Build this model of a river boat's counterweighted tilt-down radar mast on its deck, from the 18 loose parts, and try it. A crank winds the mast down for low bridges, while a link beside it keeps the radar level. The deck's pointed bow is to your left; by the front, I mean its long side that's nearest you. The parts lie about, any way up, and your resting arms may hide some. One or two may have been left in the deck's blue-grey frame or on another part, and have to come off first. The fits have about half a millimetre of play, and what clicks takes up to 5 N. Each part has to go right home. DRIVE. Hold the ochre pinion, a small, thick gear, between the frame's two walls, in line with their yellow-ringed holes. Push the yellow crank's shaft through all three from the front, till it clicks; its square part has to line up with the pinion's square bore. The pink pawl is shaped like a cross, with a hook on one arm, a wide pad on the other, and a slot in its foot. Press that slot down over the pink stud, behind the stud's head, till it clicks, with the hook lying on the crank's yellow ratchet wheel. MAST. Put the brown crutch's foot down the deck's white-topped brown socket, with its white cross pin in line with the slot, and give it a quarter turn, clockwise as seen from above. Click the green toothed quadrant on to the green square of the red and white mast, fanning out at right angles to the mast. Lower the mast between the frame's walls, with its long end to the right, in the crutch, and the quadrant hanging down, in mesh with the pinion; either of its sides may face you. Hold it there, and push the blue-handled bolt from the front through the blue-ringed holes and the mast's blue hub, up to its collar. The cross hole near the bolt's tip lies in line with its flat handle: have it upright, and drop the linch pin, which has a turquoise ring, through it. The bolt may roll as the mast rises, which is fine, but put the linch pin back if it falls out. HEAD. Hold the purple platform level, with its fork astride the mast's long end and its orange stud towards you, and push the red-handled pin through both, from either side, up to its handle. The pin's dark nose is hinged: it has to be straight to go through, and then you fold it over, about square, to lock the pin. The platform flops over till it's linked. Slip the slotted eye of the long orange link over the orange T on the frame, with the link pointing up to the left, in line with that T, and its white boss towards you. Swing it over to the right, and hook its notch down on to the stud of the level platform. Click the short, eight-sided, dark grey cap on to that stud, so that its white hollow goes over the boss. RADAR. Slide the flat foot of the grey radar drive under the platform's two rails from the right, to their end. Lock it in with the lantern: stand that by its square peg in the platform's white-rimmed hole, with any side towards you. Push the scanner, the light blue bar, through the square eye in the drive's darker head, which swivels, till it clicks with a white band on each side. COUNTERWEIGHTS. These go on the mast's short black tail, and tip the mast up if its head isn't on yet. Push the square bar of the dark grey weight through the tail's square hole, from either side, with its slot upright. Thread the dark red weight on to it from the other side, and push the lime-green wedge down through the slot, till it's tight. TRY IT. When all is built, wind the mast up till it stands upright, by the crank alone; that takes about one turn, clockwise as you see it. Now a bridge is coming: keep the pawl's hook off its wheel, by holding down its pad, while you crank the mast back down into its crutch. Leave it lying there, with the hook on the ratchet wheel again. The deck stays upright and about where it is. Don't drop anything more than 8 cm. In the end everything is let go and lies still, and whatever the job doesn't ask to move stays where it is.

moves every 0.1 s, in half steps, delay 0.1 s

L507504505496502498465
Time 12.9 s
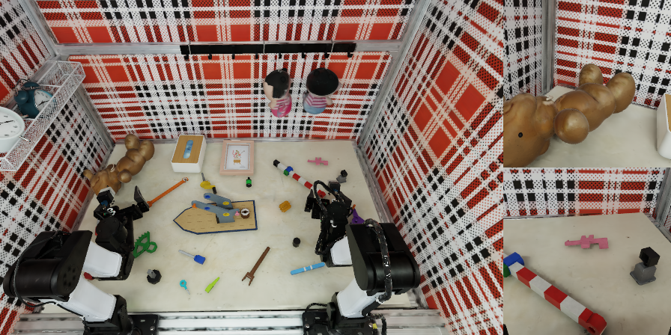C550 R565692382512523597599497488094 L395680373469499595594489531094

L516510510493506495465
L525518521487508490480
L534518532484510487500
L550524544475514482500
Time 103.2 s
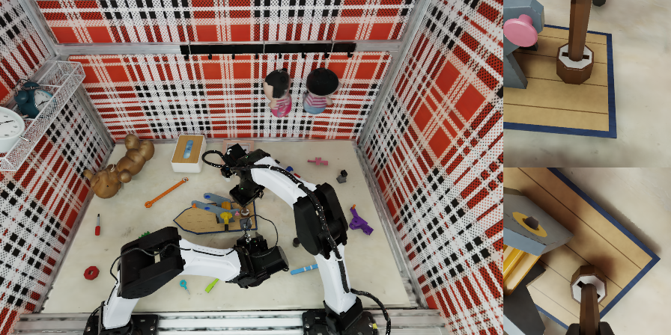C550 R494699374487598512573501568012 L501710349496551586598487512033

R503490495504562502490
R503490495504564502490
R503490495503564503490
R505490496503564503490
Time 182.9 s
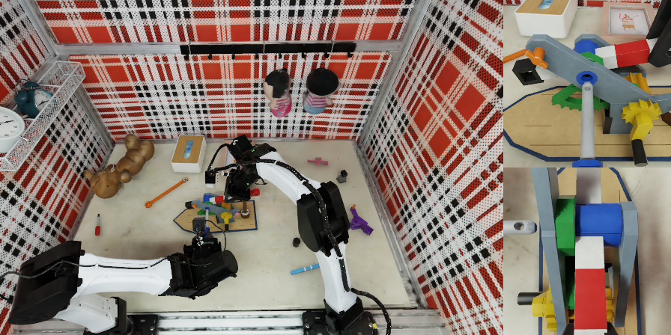C550 R478690372448585496492500600016 L467688342493537593600501508010

hold
hold
hold
R500496500
R502496499
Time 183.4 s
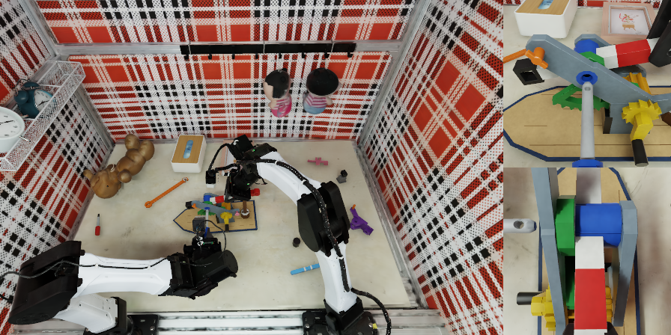C550 R478690372447585496492500600016 L467688342493537593600501508010

R500494500
R499496498
R499496498
hold
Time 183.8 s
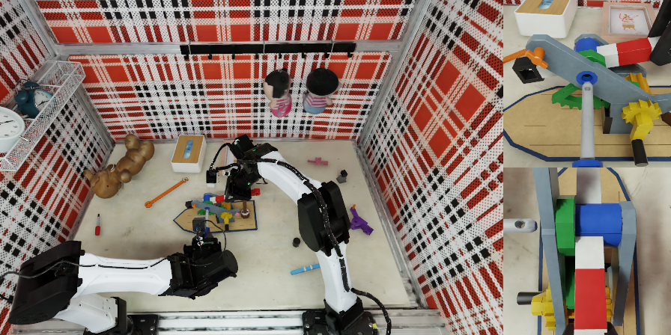C550 R478689372446584495491500600016 L467688342493537593600501508010

hold
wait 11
L500500503
L498500504
L499500506497500500491
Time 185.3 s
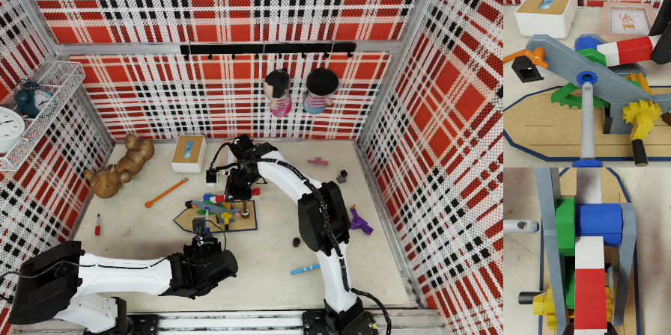C550 R478689372446584495491500600016 L466689342492537593600501508010

L501500507
L504498505
L505496503
L507494502
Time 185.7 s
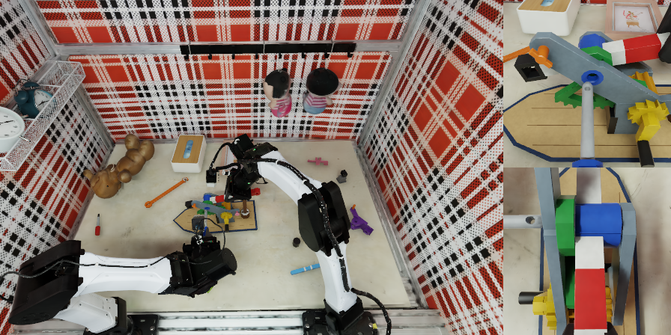C550 R478689372446584495491500600016 L466689343492538592600501509010

L507494502
L505494503
L505494503
L504494502
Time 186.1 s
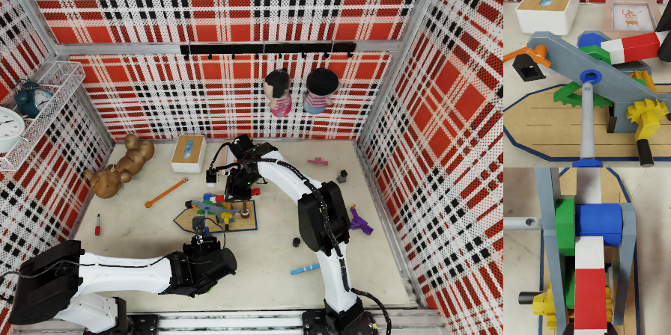C550 R478689372446584495491500600016 L466689343492538592600502508010

L504494502
L503496500
L503496500
L503496500
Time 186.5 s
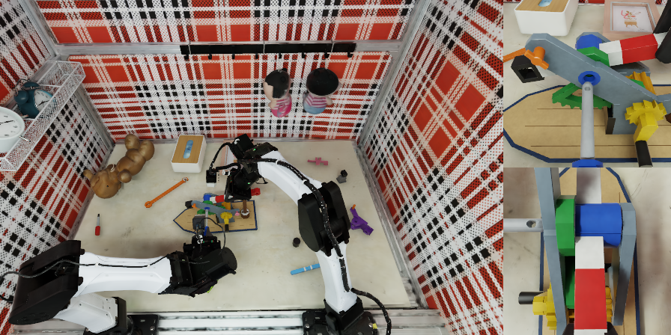C550 R478689372446584495491500600016 L466689343492538592600501508010

L503496500
L503496500
L503496500
L503496500
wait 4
L498500501
hold
L497500503
L498500504
L498500504
L498500507
L498500507
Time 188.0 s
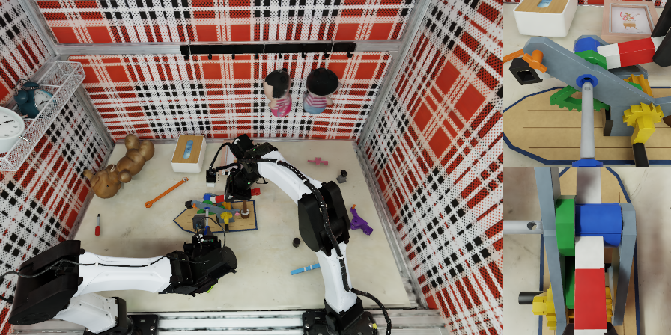C550 R478689372446584495491500600016 L466689344492538592600501508010

L498500507
L498502504
L498502504
L497502505
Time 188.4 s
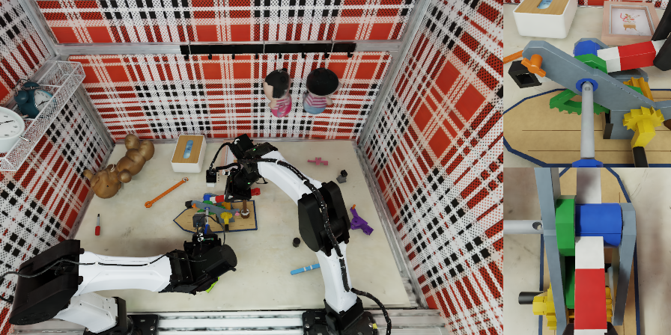C550 R478689372446584495491500600016 L467688345492538592600500508010

L497502505
L497504505
L498502507
L498504510
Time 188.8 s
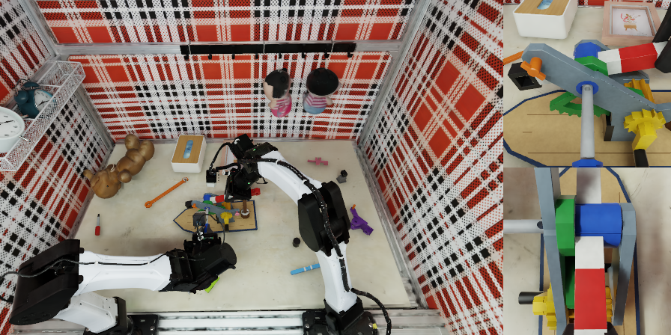C550 R478689372446584495491500600016 L466688345492538592600501508010

L497502513
L497504513
L497504513
L500500500
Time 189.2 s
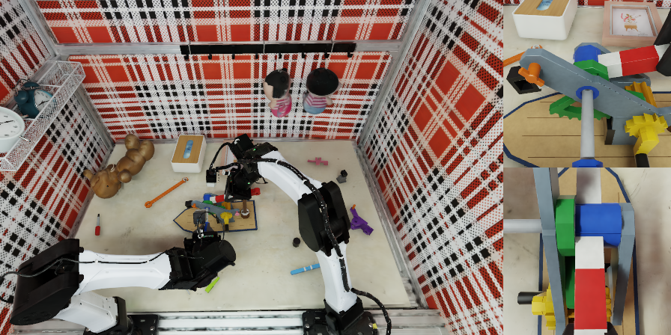C550 R478689372446584495491500600016 L466688347492538592600502508010

L500500500500500500491
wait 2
L498500504
L499500508
L499500514
L498500520
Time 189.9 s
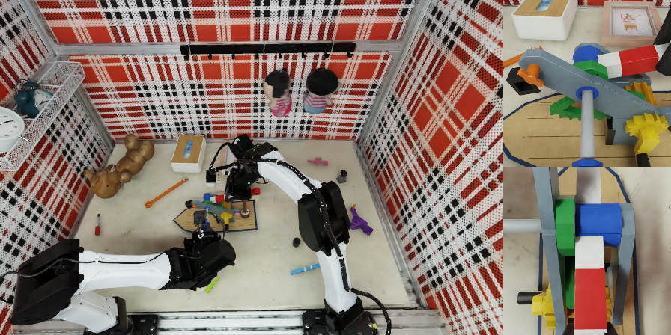C550 R478689372446584496491500600016 L466688347492538592600503507010

L500500500500500500491
L500500500
hold
hold
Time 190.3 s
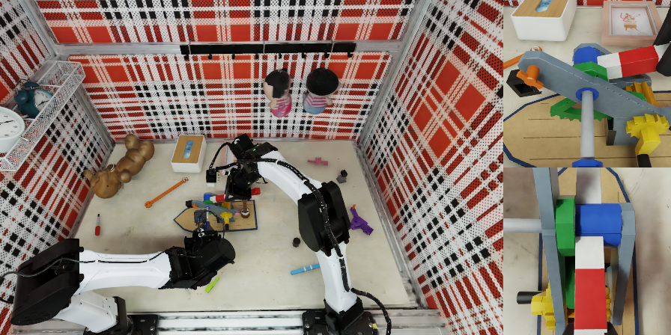C550 R478689372447584496492499600016 L466688347492539592600503507010

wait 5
L498500507
L499500511
L499500514
L499500514
L499500514
L497500513
L497500513
L498500510
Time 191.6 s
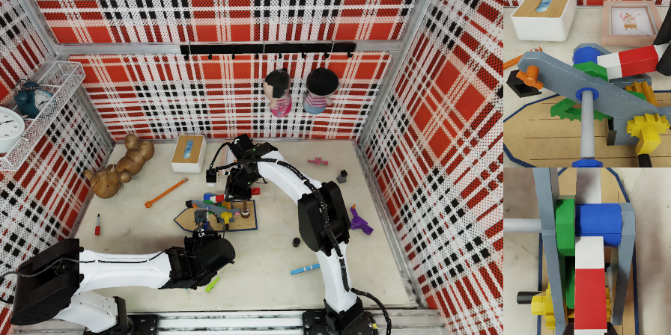C550 R478689372447584496492499600016 L466688347492539592600504507010

L498500510
L498500510
L498500510
L498500510
L500500500500500500491
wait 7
R502500499
R503500500
hold
hold
hold
hold
L498500504
L499500508
L499500514
L498500520
L496500524
R499500496 L495500525
R498500494 L500500500500500500491
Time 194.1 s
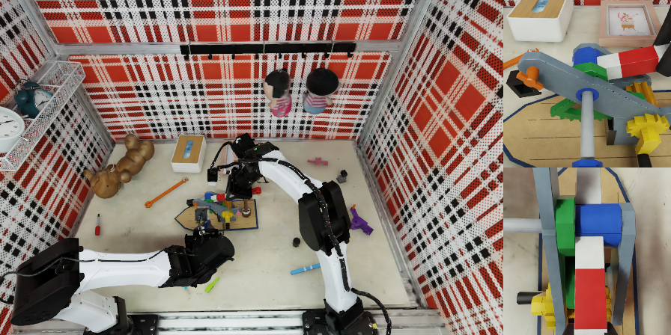C550 R479689374446584497493499600016 L467688349494540592600503505010

R496500493 L500500500
R495498491
R496498493
R496500493
R496500493
R496500493
R496500493
R496500493
R496500493 L498500504
R498500494 L498500504
R498500494 L498500504
R498498494 L498500504
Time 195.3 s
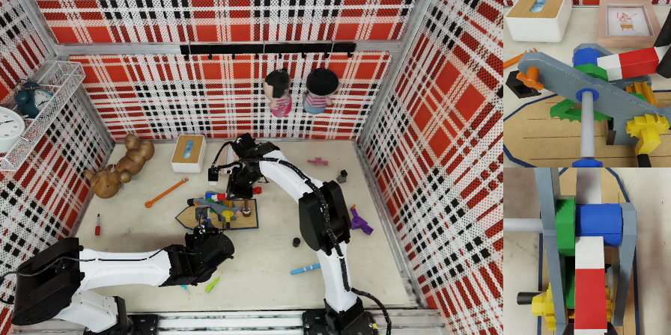C550 R480689374446584497493499600016 L467688349494540592600503505010

R498498494 L498500507
R498498494 L498500510
R498500494 L498500510
R498500494 L498500510
R498500494 L498500507
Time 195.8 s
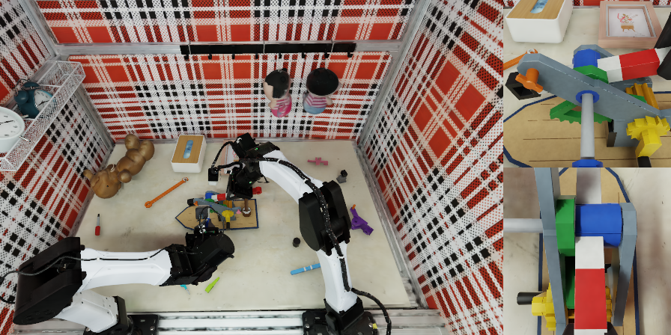C550 R480689374446584497493499600016 L467688350494539592600503506010

R499498496 L498500507
R499498496 L498500507
R499498496 L498500510
R499500496 L500500500
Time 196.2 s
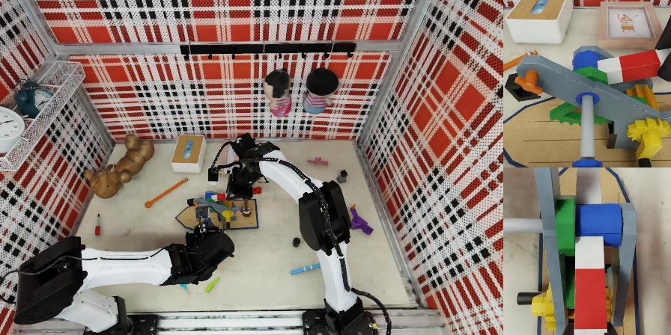C550 R480689374446584497493499600016 L467688351494539592600504505010

R499498496 L500500500
R499498496
R499498496
R499500496
R499500496
R499498496
R499498496
R499498496
R499500496
R499498496
R499498496
R499500496 L500500503
R499498496 L498500507
R499498496 L499500511
R499500496 L498500517
R499498496 L498500523
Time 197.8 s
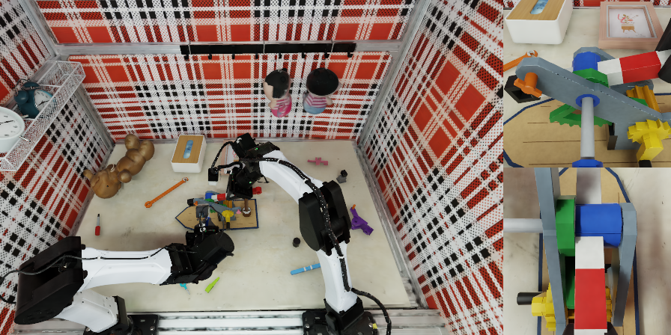C550 R480689374446584497493499600016 L467688351493539592600504506010

R499498496 L498500525
R499498496 L499500524
R499498496 L499498524
R499498496 L498498525
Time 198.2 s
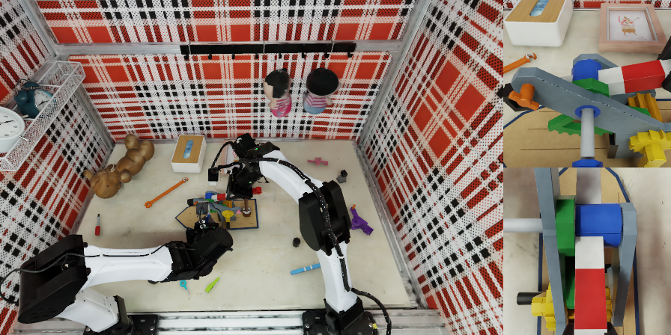C550 R480689374446584497493499600016 L467688354493539592600503506010

R499498496 L500500500
R499498496 L500500500
R498498494 L499500498
R498498494
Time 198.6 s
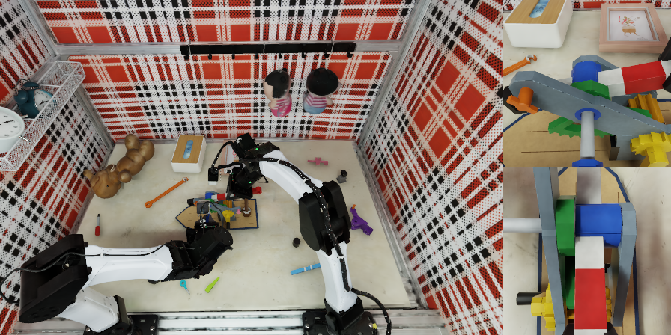C550 R480689374446584497493499600016 L467688354493539592600504506010

R499498496
R498498494
R499498496
R499498496
R499498496
R499498496 L500500503498500501491
R499498496 L499500506
R499498496 L499500508497502500491
R499498496 L500500510
R499498496 L500500510
R499498496 L500500510
R499498496 L500500510
R499498496 L499500508
R499498496 L499500508
R499498496 L499500508
R499498496 L499500508
R499498496 L499500508
R499498496 L500500500500500500491
R499498496
R499498496
R499498496
R499498496
R499498496
R499498496
R499498496
R499498496
R499498496
R499498496
R499498496
R499498496 L498500504
R499498496 L499500508
R499498496 L500500513
R499498496 L500500518
R499498496 L500500500
R499498496
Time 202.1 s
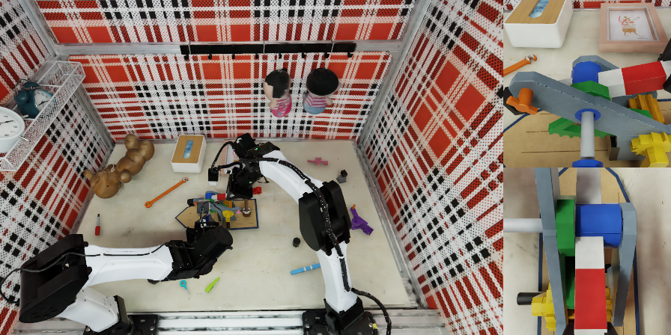C550 R480689374446584497493499600016 L467688354493539592600505505010

R499498496
R499498496
R499498496
R499498496
R499498496
R499498496
R499498496
R499498496
R499498496
R499498496
R499498496
R499498496 L498500501500500500491
R499498496 L500500503
R499498496 L500500503497500500491
R499498496 L499500506
R499498496 L499500506
R499498496 L499500506
R499498496 L499500506
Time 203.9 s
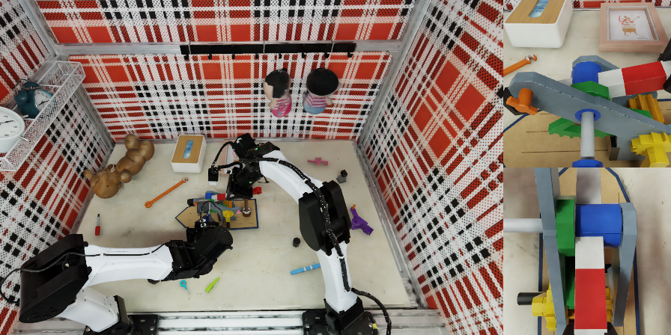C550 R480689374446584497493499600016 L467688354493539592600505505010

R499498496 L501500504
R499498496 L500500500500500500491
R499498496
R499498496
R499498496
R499498496
R499498496
R499498496
R499498496
R499498496
R499498496
R499498496
R499498496
R500500497
R504502499
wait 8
L500500503
L499500508
L500500513
L500500518
L500500500
R503502497
R503500497
R503500497 L500500497
R503502497 L501500494
R503502497 L501500494
R503502497 L501500494
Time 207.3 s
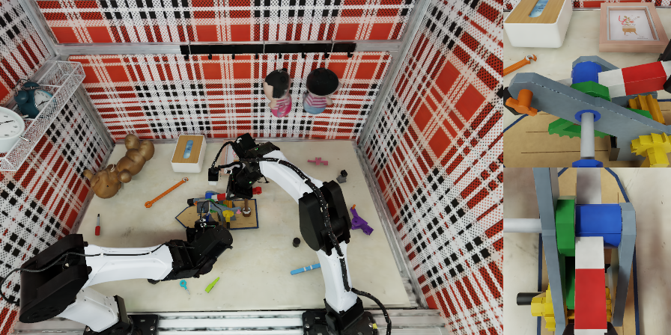C550 R480689374446584497493499600016 L467688354493540592600505505010

R503502497 L501500494
R503502497 L501500494
L501500494
L501500494
L501500494
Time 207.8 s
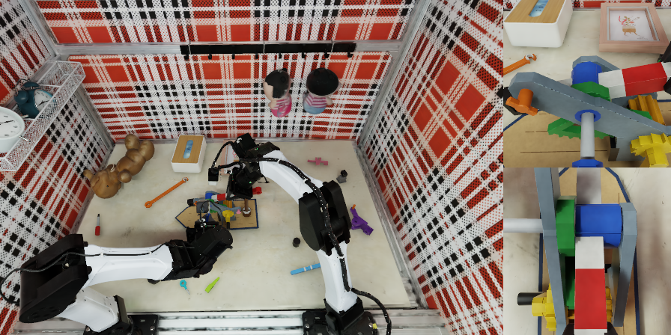C550 R479689374446584497493499600016 L467688354493540592600504506010

L500500503497502503491
L499500506
L499500508
L499500511
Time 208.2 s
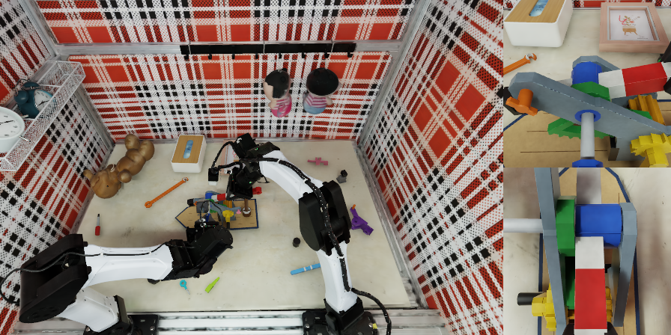C550 R479689374446584497493499600016 L467688354493540591600504506010

L499500511
L500500513500502500491
L500500513
L500500513501500502491
L500500513
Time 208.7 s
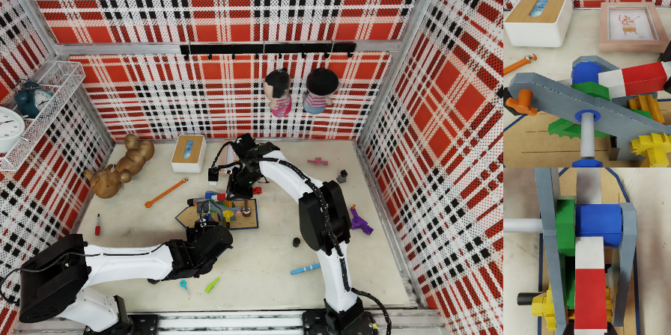C550 R479689374446584497493499600016 L467688354493540591600505505010

L499500511
L497500513
L497500513
L500500500
hold
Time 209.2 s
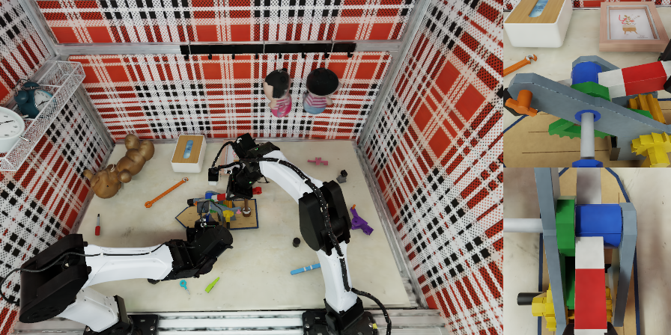C550 R479689374446584497493499600016 L467688354493540591600505505010

hold
hold
hold
R504502499
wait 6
R504502499500500497490
R508502501
R508502501
R507502499
R507502499
R508502501
R507502502
R507502499
R507502499
R508502501
R508502501 L499500506
R507502502 L499500508
R508502501 L499500511
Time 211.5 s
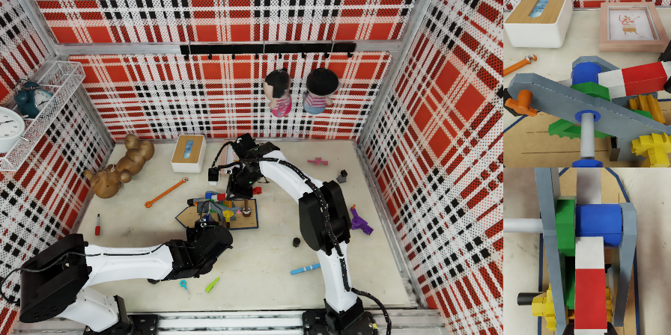C550 R479689374446584497493499600016 L467688355493540592600505505010

R507502499 L498500517
R507502499 L498498517
R508502501 L498498520
R508502501 L498498520
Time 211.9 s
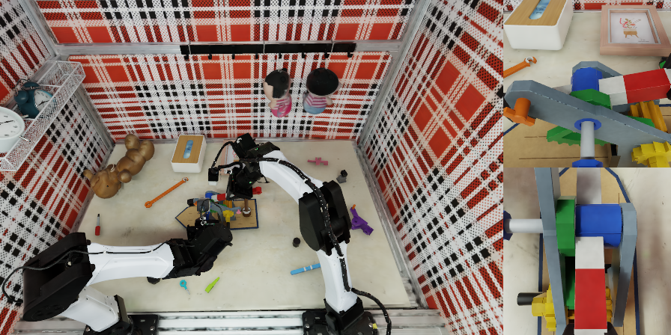C550 R479689374446584497493499600016 L467688356493539592600504506010

R507502499 L498498523
R508502501 L499498524
R508502501 L499498527
R508502501 L499498527
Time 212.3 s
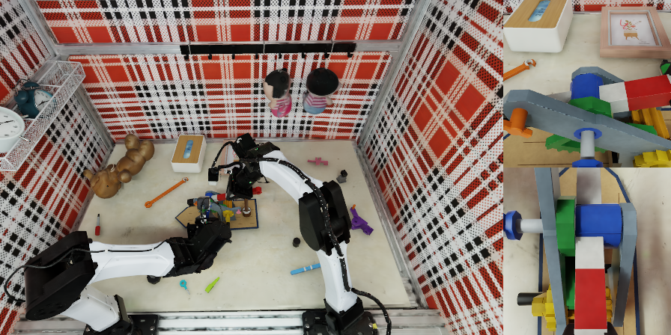C550 R479689374446584497493499600016 L466688358493539592600504506010

R508502501 L499498524
R507502499 L499498521497502505491
R507502499 L499498521497502505491
R508502501 L498498517495502504491
